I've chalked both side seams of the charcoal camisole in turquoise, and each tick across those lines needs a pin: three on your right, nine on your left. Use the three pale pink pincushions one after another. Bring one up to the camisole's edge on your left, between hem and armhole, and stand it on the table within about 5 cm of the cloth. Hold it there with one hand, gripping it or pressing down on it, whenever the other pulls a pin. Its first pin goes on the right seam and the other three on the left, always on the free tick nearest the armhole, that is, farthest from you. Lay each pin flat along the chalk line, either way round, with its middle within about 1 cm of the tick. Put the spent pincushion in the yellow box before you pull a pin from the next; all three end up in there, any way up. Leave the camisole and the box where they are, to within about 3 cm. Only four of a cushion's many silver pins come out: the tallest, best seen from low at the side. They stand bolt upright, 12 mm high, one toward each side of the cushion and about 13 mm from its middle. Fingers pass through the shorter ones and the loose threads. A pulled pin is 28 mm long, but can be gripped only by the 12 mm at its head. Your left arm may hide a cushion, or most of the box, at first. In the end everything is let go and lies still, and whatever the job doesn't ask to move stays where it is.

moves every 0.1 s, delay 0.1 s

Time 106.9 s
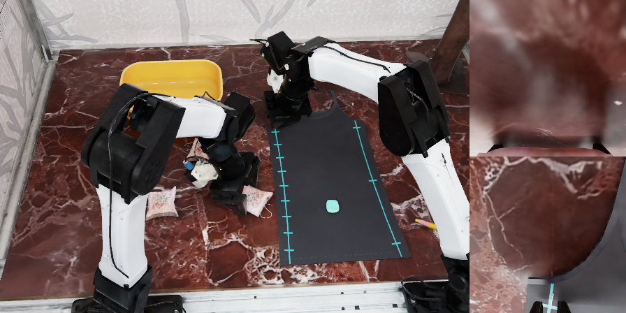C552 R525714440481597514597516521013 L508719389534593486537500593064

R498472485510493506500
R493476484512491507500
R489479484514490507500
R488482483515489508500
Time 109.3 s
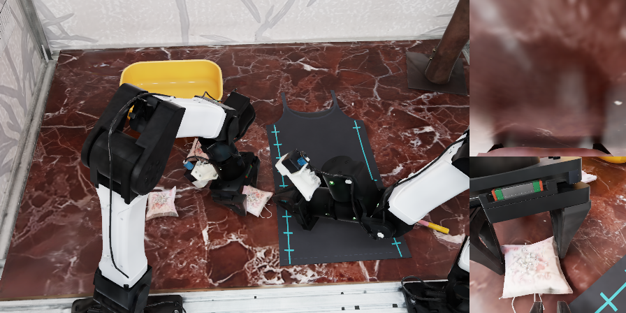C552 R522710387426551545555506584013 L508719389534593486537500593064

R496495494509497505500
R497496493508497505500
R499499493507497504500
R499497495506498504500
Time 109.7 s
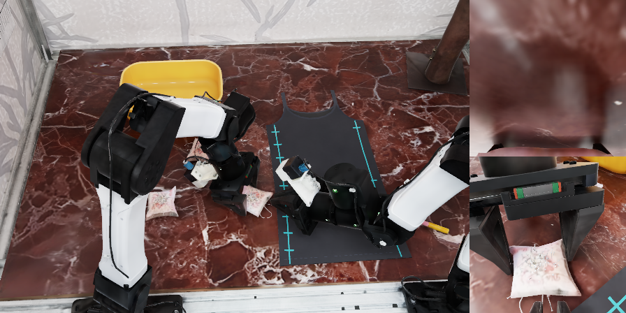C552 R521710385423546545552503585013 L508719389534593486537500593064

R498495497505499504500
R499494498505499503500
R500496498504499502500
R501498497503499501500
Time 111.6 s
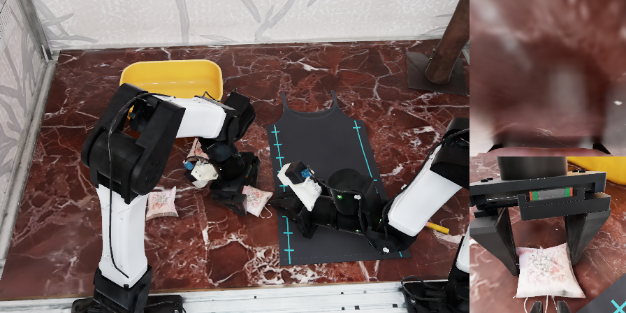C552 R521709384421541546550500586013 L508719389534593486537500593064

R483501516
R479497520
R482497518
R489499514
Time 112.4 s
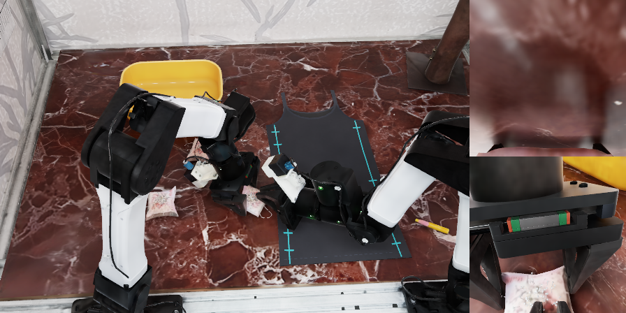C552 R513711390422541547551500586013 L508719389534593486537500593064

R491501507
R491501507
R490501507
R492501506
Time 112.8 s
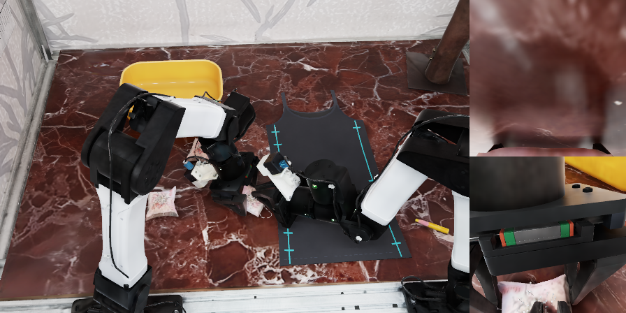C552 R511712391422541547551500586013 L508719389534593486537500593064

R495500504
R497500503
R497499503
R498499503
R497499503
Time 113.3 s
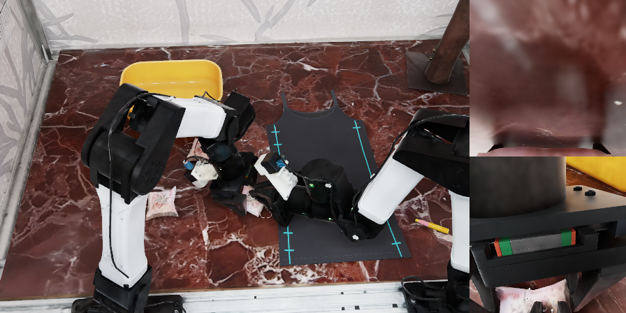C552 R510712392422541546551500586013 L508719389534593486537500593064

R498500503
R499500502
hold
hold
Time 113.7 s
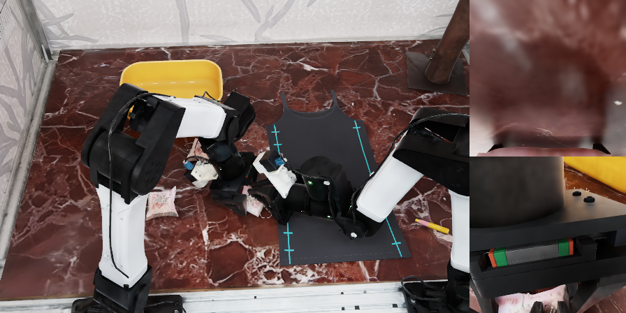C552 R510712392421541546550500586013 L508719389534593486537500593064

hold
hold
R500500501500501500488
R500500500500500500488
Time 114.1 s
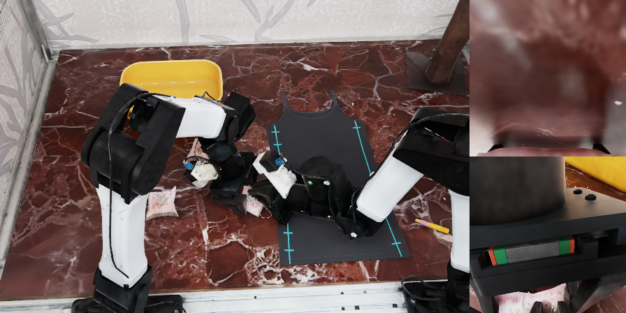C552 R510712392421541545550500587008 L508719389534593486537500593063

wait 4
R500495500
R501491500
R503484498
R505477497
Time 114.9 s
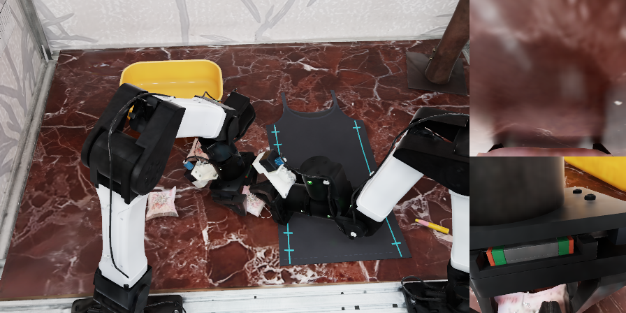C552 R510712392421542545550500587001 L508719389534593486537501593063

R517476490
R530481483
R528492484
R526496492495503497500
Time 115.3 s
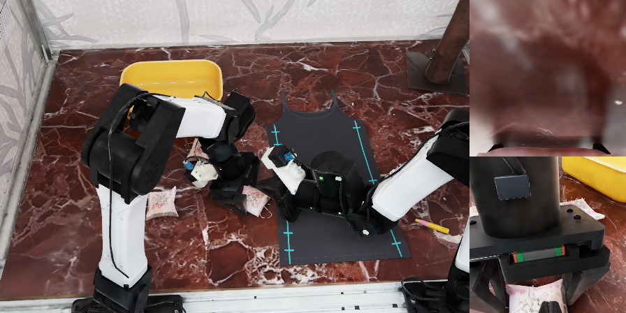C552 R514705390421541546550500586001 L508719389534593486537501593063

R524495500491506495500
R524496509486510493500
R521500516481512491500
R513507522478514489500
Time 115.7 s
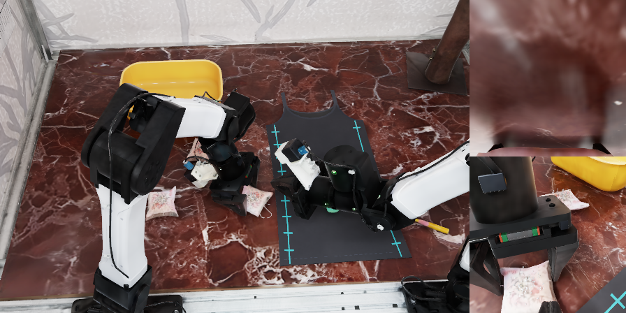C552 R521702391426547548555504583001 L508719389534593486537500593063

R510509523476514488500
R510511522475514488500
R511516521474514487500
R513519519473515486500
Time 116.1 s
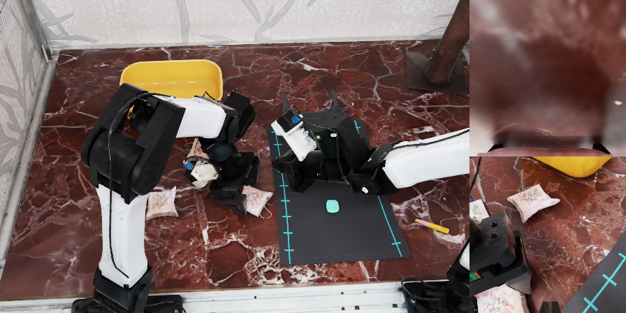C552 R521700401435559548566512574001 L508719389534593486537500593063

R513518517473514486500
R513515517473515486500
R513514517473515487500
R513514515473515487500
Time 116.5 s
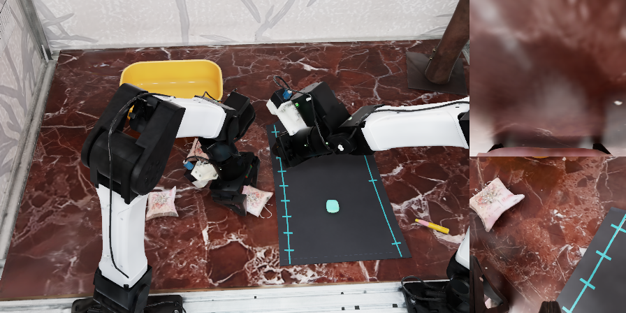C552 R522702413451577540579520558001 L508719389534593486537500593063

R514514513473515487500
R514513511474514487500
R514511508475513487500
R515510505477512488500
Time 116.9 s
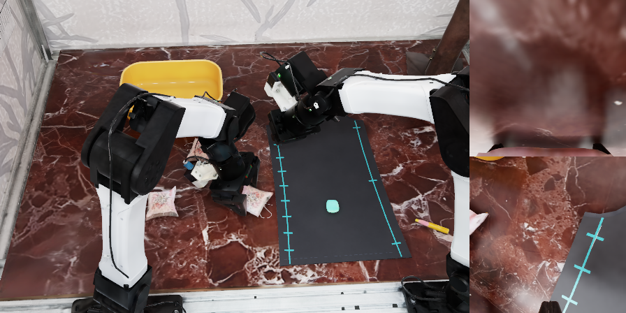C552 R522704423464589529588522542001 L508719389534593486537500593063

R515509503478512488500
R514509501479511489500
R513509501480510489500
R513512499481509490500
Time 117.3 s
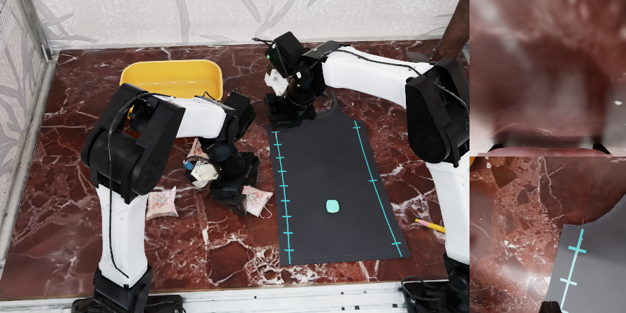C552 R522705430473595517593521529001 L508719389534593486537500593063

R512513498483509491500
R511517493486507492500
R509518491489505494500
R507517489492503495500
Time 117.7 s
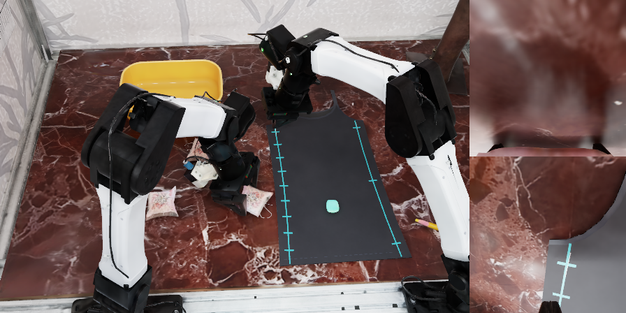C552 R523708434480598508596518520001 L508719389534593486537500593063

R505514492494502497500
R504510495496502498500
R503510495496502498500
R503511495497502498500
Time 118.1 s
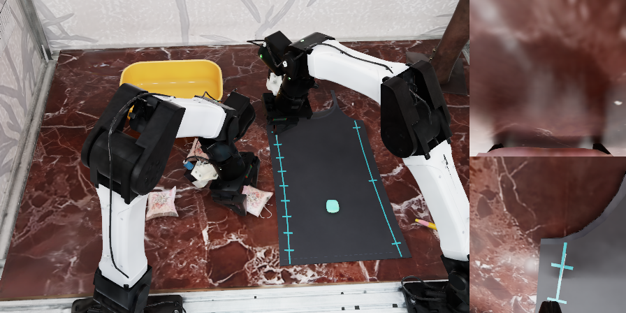C552 R524712433481598505597517519001 L508719389534593486537500593063

R503513496497502498500
R504514495497501498500
R505513494497501498500
R506513493496501498500
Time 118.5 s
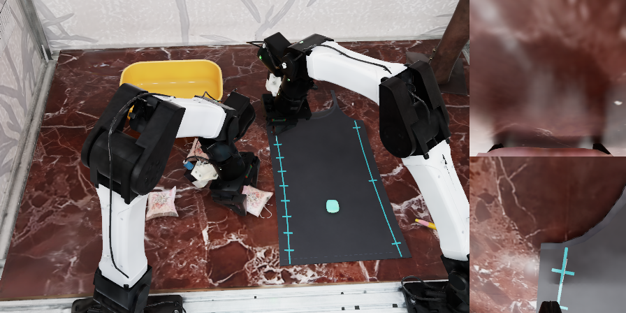C552 R523713433481598505597518519001 L508719389534593486537500593063

R505510493496501498500
R505508493496501498500
R506508493496501497500
R506509493496501497500
R505508494497501497500
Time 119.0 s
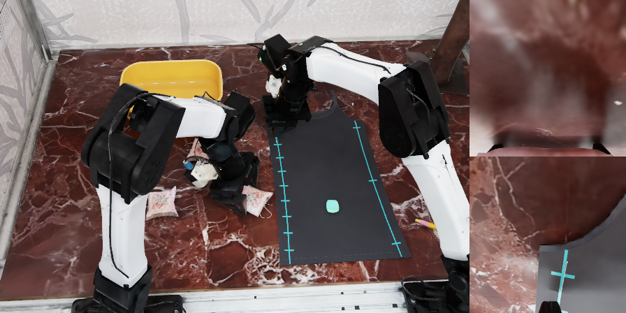C552 R523714433481598505597518519001 L508719389534593486537500593063

R505506494497501498500
R504503496
R502501497
hold
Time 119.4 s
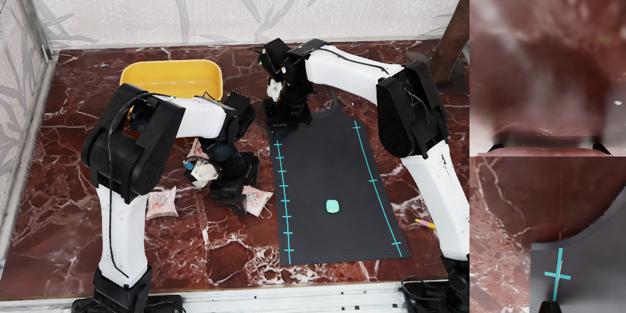C552 R524716432483598503597517518001 L508719389534593486537500593063

hold
hold
hold
hold
R499499500500500500519
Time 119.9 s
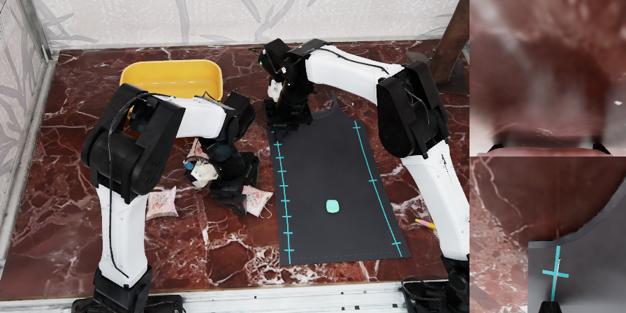C552 R525716432483599502597516517001 L508719389534593486537500593063

R499499500500500500519
R499499501500500500513
hold
R499499501
